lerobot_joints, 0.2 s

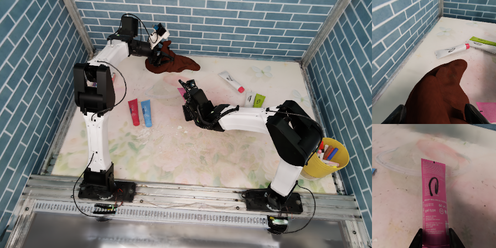R joints 50 104 60 0 22 18, 348 15 94, 71 27 -65, 38 -93 2, 28. L joints -4 129 112 -30 55 42, 540 122 193, 33 -84 -42, -93 -35 -2, 63. Camera -180 18 830, 51 2 -86, 6 -100 2
{"right_j1.pos": 49.8, "right_j2.pos": 103.8, "right_j3.pos": 60.4, "right_j4.pos": -0.5, "right_j5.pos": 22.2, "right_j6.pos": 17.8, "right_grip.pos": 30, "left_j1.pos": -4.5, "left_j2.pos": 128.6, "left_j3.pos": 112.0, "left_j4.pos": -30.4, "left_j5.pos": 54.5, "left_j6.pos": 42.2, "left_grip.pos": 68}

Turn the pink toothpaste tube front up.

{"right_j1.pos": 42.1, "right_j2.pos": 104.1, "right_j3.pos": 52.7, "right_j4.pos": 11.7, "right_j5.pos": -7.0, "right_j6.pos": 38.1, "right_grip.pos": 10, "left_j1.pos": -4.3, "left_j2.pos": 129.4, "left_j3.pos": 112.4, "left_j4.pos": -33.6, "left_j5.pos": 55.4, "left_j6.pos": 43.4, "left_grip.pos": 34}
